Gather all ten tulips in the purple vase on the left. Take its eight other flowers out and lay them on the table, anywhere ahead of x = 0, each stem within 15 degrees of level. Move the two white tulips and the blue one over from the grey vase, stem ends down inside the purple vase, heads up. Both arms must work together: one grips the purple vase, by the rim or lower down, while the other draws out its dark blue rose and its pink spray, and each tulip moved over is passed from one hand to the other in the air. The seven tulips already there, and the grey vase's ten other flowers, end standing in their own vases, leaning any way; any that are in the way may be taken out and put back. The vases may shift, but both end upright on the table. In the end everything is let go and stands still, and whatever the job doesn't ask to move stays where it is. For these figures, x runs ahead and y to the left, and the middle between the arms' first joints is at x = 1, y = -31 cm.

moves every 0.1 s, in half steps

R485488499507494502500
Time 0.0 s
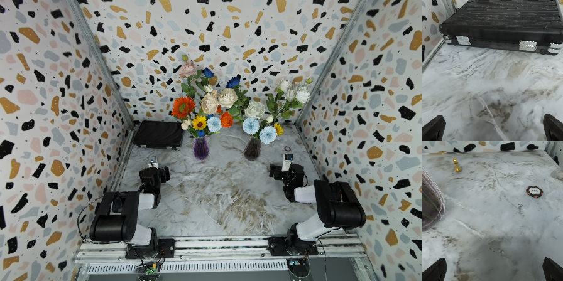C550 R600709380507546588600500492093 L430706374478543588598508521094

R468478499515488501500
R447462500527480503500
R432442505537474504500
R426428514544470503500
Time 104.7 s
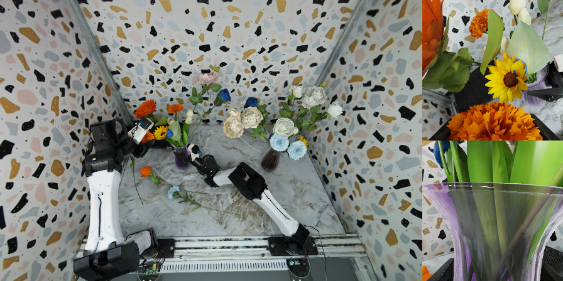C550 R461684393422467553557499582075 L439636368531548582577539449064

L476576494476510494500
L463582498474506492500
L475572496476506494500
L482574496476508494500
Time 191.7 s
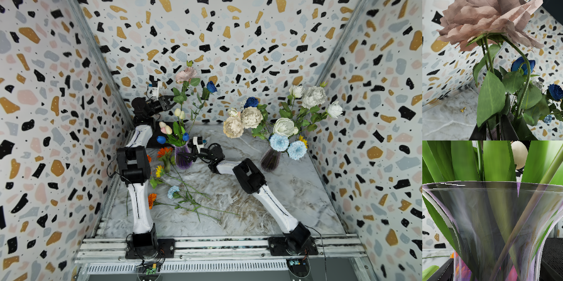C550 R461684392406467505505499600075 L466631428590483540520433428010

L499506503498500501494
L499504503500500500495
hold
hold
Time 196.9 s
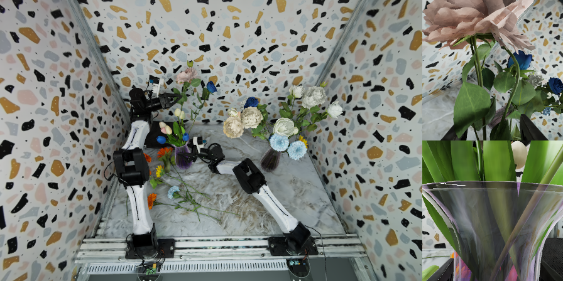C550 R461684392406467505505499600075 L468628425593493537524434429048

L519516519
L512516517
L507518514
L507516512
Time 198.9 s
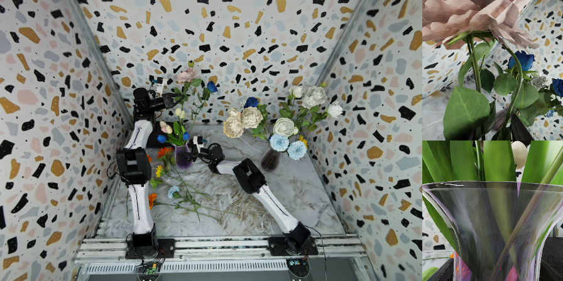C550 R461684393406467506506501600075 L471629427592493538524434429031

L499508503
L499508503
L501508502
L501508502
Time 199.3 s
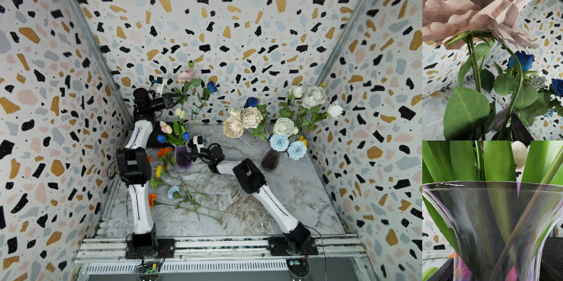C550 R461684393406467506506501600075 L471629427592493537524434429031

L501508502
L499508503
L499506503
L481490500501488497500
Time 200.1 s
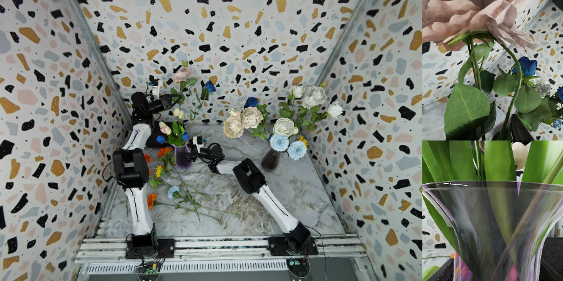C550 R461684393406468505505500600075 L465629427586489550531433432031

L397362499513446489500
L426364490516458492500
R504502501 L433336486520456497500
R504502501 L450340478523466500500
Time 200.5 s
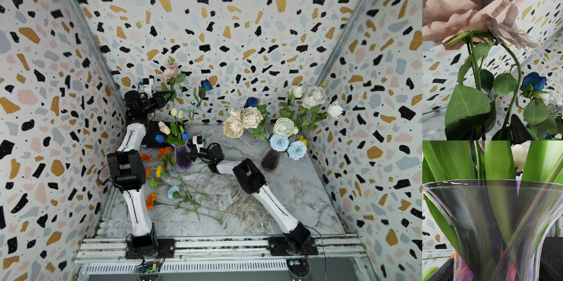C550 R461684392405468504504500600075 L456626432575491565541428444031

R504502499 L461344469528474501500
R503502503 L479366459529486503500
R505502507 L473348461527480505500
R503500508496504501500 L479350459527482505500
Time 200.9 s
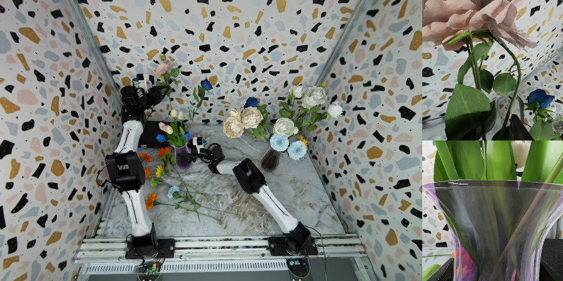C550 R461684392405467503504498600075 L452619434568491573546428448031

R503500508496504501500 L484356455530486506500
R501500508496504499500 L470358453524476506500
R501500508 L456344454522464507500
R500500506 L463342450524470508500
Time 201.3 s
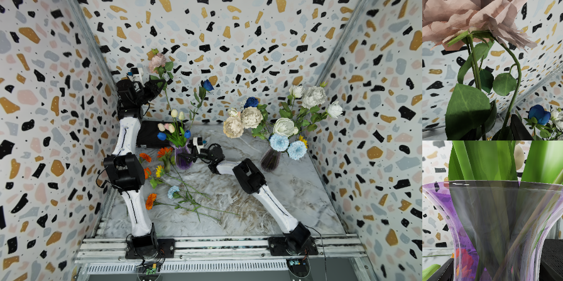C550 R461684391406467503504498600075 L447612436558493581554429454031

R500500506 L476356445526480508500
R500500506 L470364441522474507500
R498500507 L459354438520464508500
R498500507 L466352436524470508500
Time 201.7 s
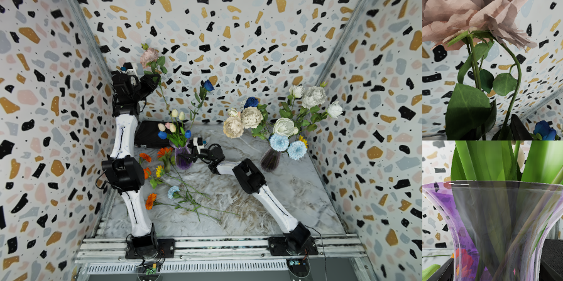C550 R461684391406467503505498600075 L442606436546495588562430464031

R498500507 L480360433528482507500
R498500507 L471358425525476506500
R498500507 L478370432524482506500
R499500504 L485370429527486505500
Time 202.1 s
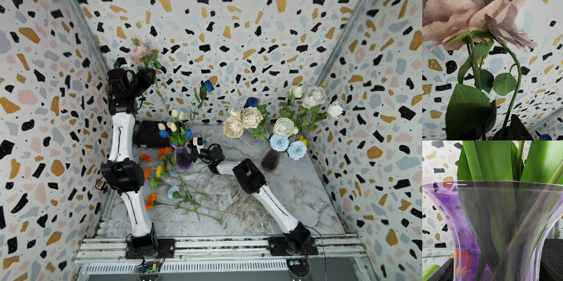C550 R461684392406467504505498600075 L438601434537496593567432471031

R499500504 L473352420530478506500
R499500504 L480370426525482506500
L487372428527488505500
L480350407536488504500
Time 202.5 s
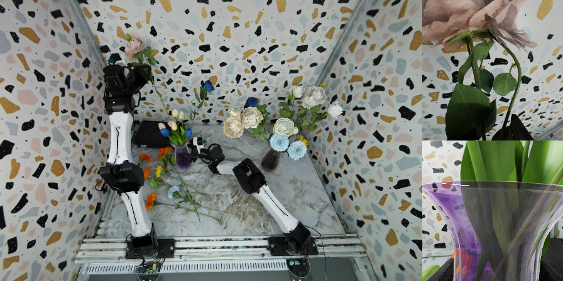C550 R461684392406467505505499600075 L435596433529495596570433476031

L484366414533492503500
L490366414533494503500
L501372419531498504500
L493352403537496502500
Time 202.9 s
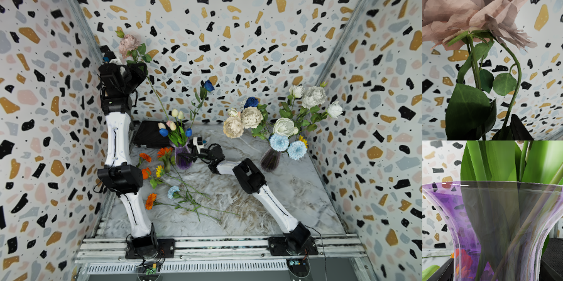C550 R461684392406467505505499600075 L431593430525494597571433478031

L492360407535496502500
L497362408535498502500
L504366411533500503500
L513374419531502504500
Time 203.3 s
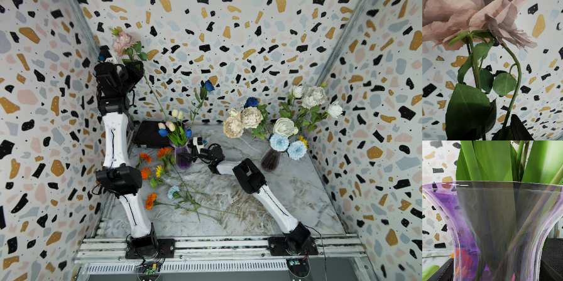C550 R461684392406467505505499600075 L429590428522492597571433478031

L499350396539498501500
L498354399539500501500
L500368406535500502500
L491360399539498501500
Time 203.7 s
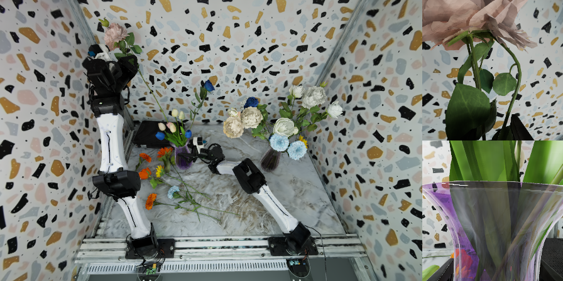C550 R461684392406467505505499600075 L427580422520484597571435475031

L482356392540494500500
L484372404536496500500
L496384412533498503500
L500370398537498504500
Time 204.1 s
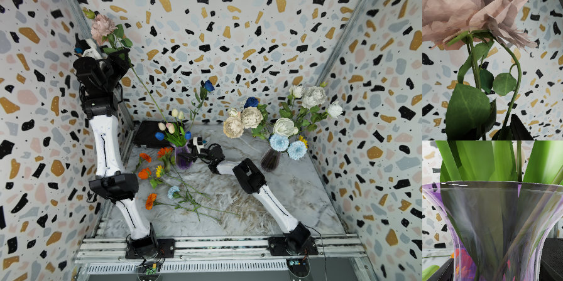C550 R461684392406467505505499600075 L422573416516478596571435474031

L504386409533498503500
L489368387540494500500
L499380396537496502500
L492366377543494502500
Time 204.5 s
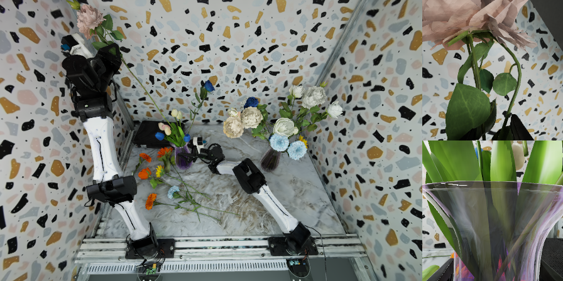C550 R461684392406467505505499600075 L419564409512470595571436471031

L500388398535496502500
L490386389537494502500
L484378378540492498500
L491392391536494500500
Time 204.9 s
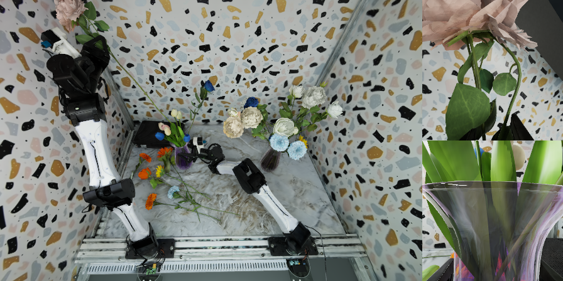C550 R461684392406467505505499600075 L414556401506461592571437469031

L498376369542492500500
L516390384537498504500
L510380369541496502500
L513402389534498505500
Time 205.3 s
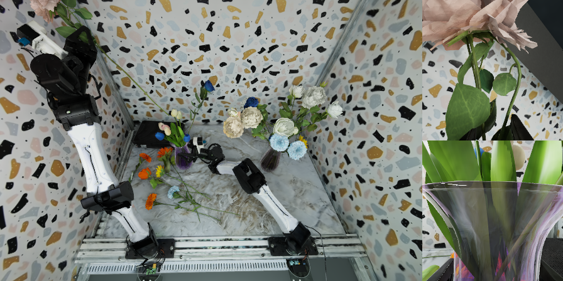C550 R461684392406467505505499600075 L411546392502452588571439465031

L544414399529508503500
L580428410522518501500
L604430410519526500500
L616446416513532500500
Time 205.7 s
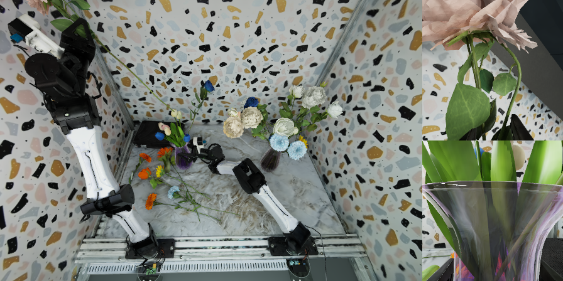C550 R461684392406467505505499600075 L419540384506446584568440457031

L611466424506532498500
L602482436499530496500
L584512444490522495500
L566538448483514495500
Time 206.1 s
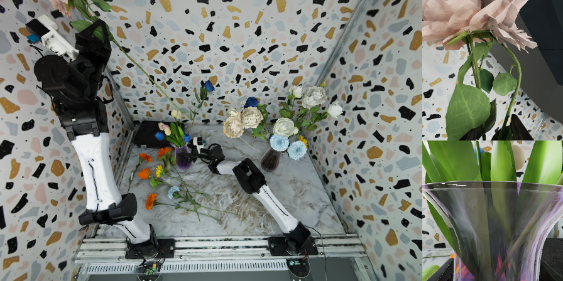C550 R461684392406467505505499600075 L433542380516451585559435452031

L540560452476504494500
L522558450479498495500
L512550451484494497500
L509554454482492498500
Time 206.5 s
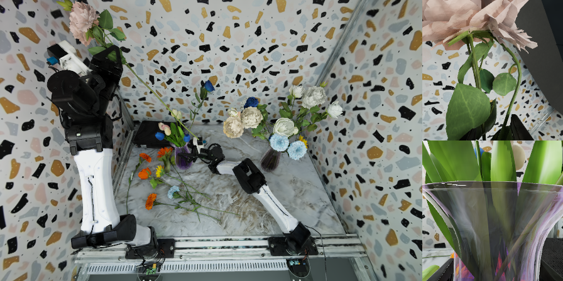C550 R461684392406467505505499600075 L436556377513465593556425464031

L509558459480490499500
L507562459478490499500
L505534462487492500500
L505536462487494500500
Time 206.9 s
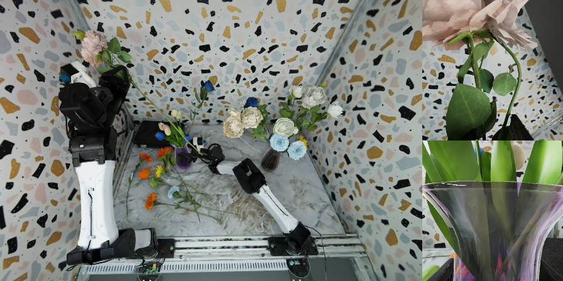C550 R461684392406467505505499600075 L436569375508480598555419479031

L506544464485494499500
L508562463480492499500
L507534466489494500500
L504534464489494500500
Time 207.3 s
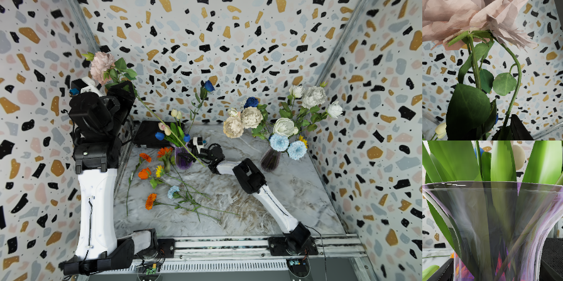C550 R461684392406467505505499600075 L437581374504493600554416492031

L502540465487492498500
L506560464480492497500
L507534466489496498500
L501536468489494498500
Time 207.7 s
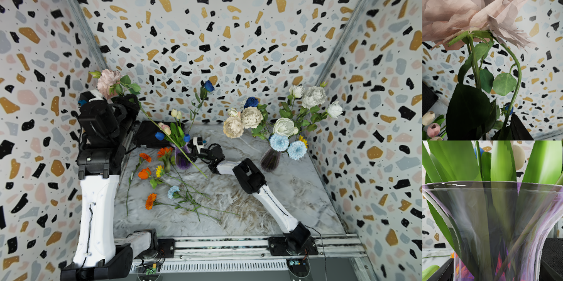C550 R461684392406467505505499600075 L437592372500506600553415505031

L501542468486492497500
L503560467481490494500
L504536469487492494500
L499538467489490493500
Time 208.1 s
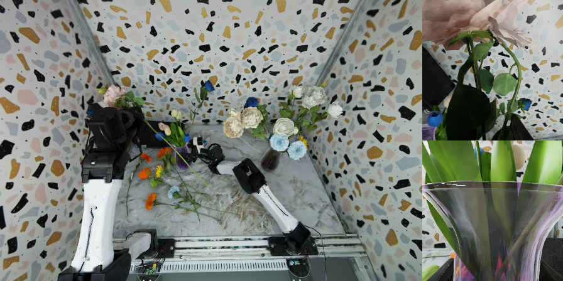C550 R461684392406467505505499600075 L438604370496520598552416519031

L494542466489488493500
L497558461485486493500
L497536467490488495500
L495538468492486494500
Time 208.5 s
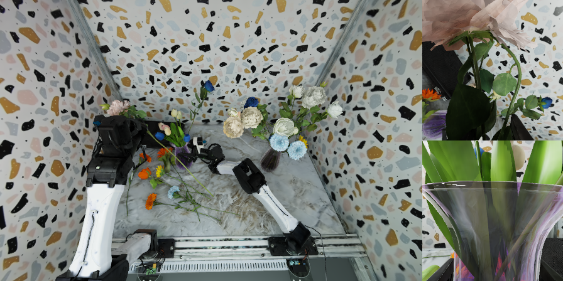C550 R461684392406467505505499600075 L438615367491531594549419532031

L492544467489482493500
L492560460485480493500
L492538467492484494500
L488542466492482494500
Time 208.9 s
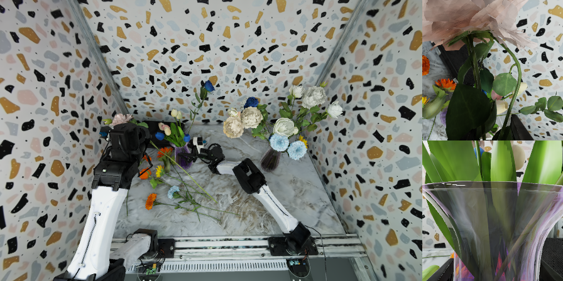C550 R461684392406467505505499600075 L437627363484542589545423545031

L488546466489480493500
L491560463487480492500
L491542469491482493500
L489546470489482493500
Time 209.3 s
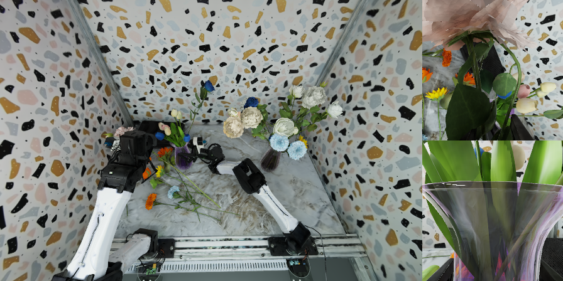C550 R461684392406467505505499600075 L437638360478552582540428556031

L489548470489480493500
L490562465485478493500
L491548469489482493500
L491546469489480493500
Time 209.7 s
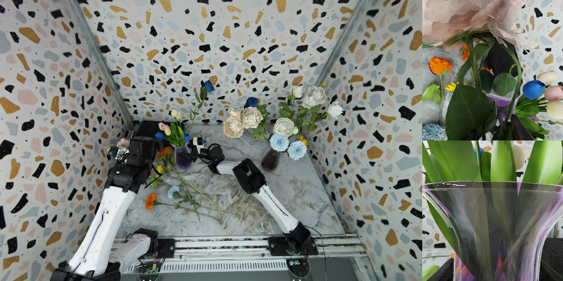C550 R461684392406467505505499600075 L436649356472561574534434567031

L489552470489480493500
L490568467485478493500
L491552474488482496500
L492550473488482496500
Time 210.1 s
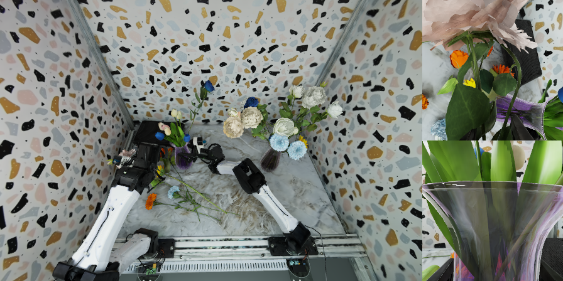C550 R461684392406467505505499600075 L435661352468569565527441576031

L492556473487480494500
L491572469481478494500
L491556476485482495500
L493554475485482495500
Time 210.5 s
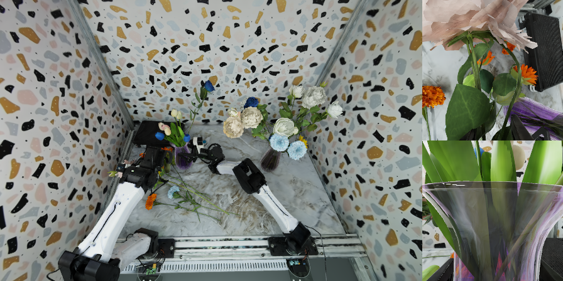C550 R461684392406467505505499600075 L434672349464576554520450584031

L493558475485480495500
L494572470482478496500
L493556475486482497500
L492552494487476494500
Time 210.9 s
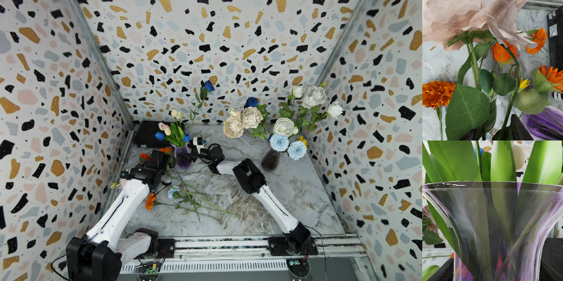C550 R461684392406467505505499600075 L434684346461582541512460591031

L488554513488470491500
L490552520488472491500
L490540542496470489500
L493522562504470488500
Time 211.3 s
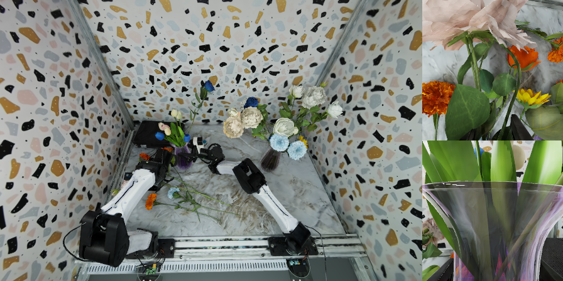C550 R461684392406467505505499600075 L431694349457586527499470595031

L494514577508468487500
L498518566510476488500
L501522544511484490500
L502526525510490492500
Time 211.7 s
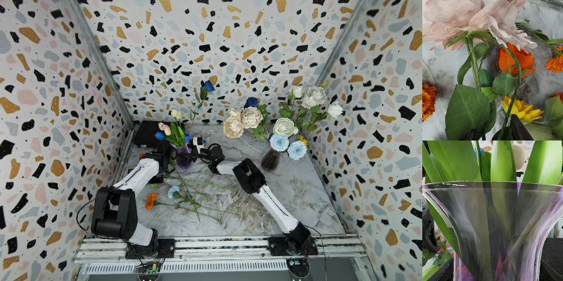C550 R461684392406467505505499600075 L431699359458587524487468594031

L502526516508492493500
L501518508504494494500
L500516506504494494500
L501514504504496494500
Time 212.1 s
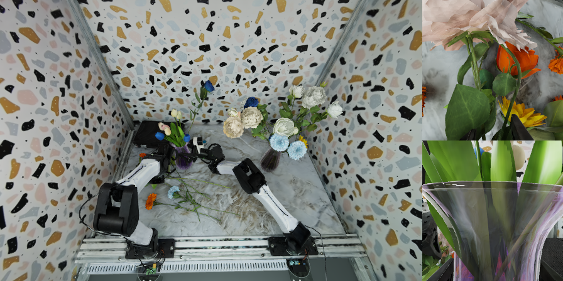C550 R461684392406467505505499600075 L430703360458587524485467593031

L500516500502496495500
L501516497
L502516499
L502516499
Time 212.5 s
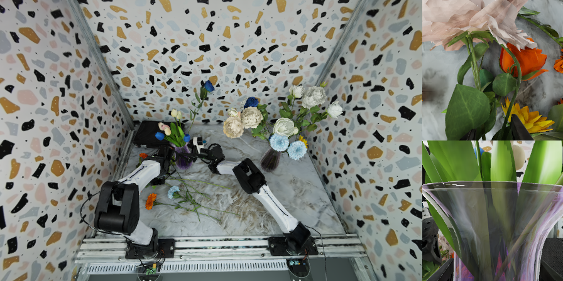C550 R461684392406467505505499600075 L430706360458588524485467593031

L502514499
L502506499
hold
hold
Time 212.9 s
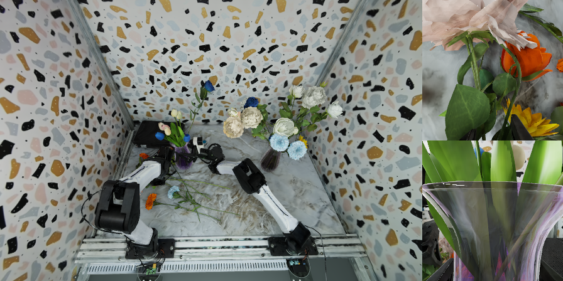C550 R461684392406467505505499600075 L430708360458588524485467593031

hold
L501498496
L501498496
hold
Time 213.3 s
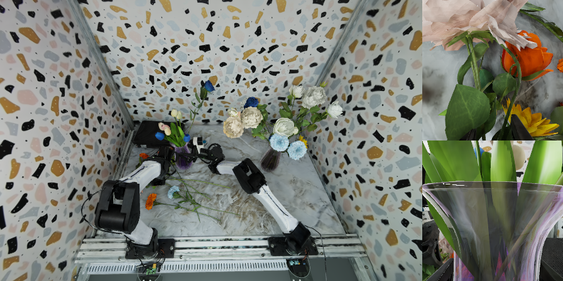C550 R461684392406467505505499600075 L431708360459588524484467593031

hold
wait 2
L499496498
hold
hold
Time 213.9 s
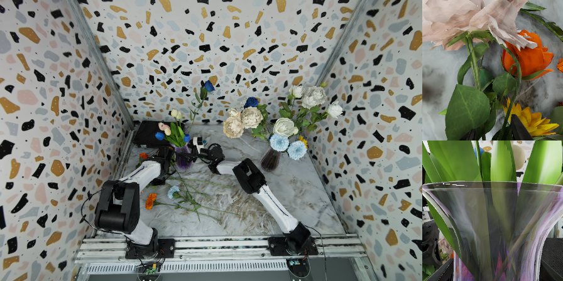C550 R461684392406467505505499600075 L431708360460588525483466593031

hold
hold
hold
hold
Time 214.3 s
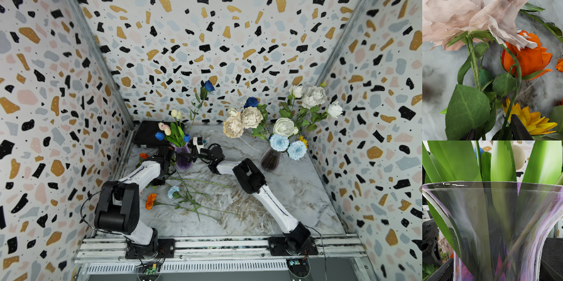C550 R461684392406467505505499600075 L431707360460588525483466593031

L500502500500500500520
L498500501500500500520
L500500500500500500512
hold
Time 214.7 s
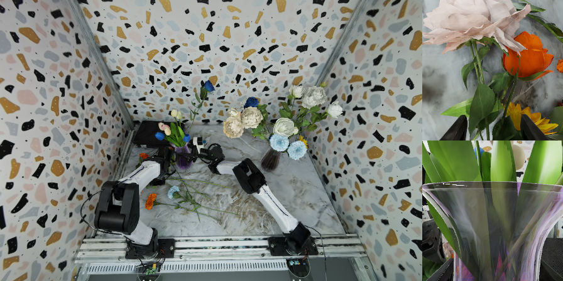C550 R461684392406467505505499600075 L431708360460588525483466593050

hold
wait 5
L506476498500500500495
L511450496501500502495
L519414495501506504490
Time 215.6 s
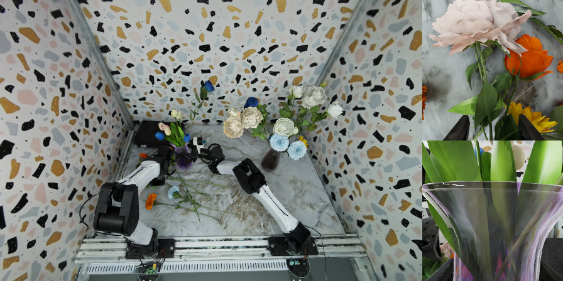C550 R461684392406467505505499600075 L431704359460588524483467593044

L527386499505510507490
L529382498504520516490
L526388495501528525491
L521400494497534533494
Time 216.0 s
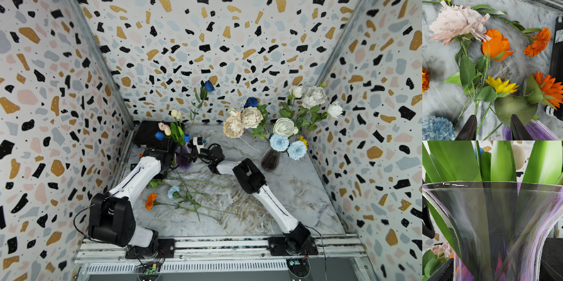C550 R461684392406467505505499600075 L438687360459585533495462592030

L518404498498538537500
L516400503499540539500
L515396507501542538500
L517394511503542539500
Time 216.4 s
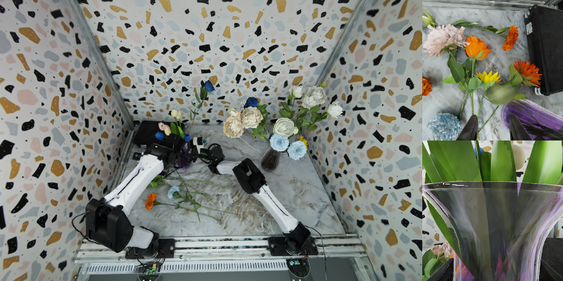C550 R461684392406467505505499600075 L443673361455578543519462590029

L519396510503542539500
L520400514503542539500
L521404518504542541500
L521410522506544540500
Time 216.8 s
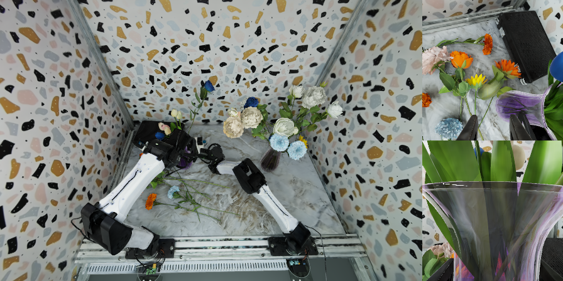C550 R461684392406467505505499600075 L448659362455571554544465583028

L522414526506544540500
L522416532508544540500
L527412539509544537500
L531414544511544536500
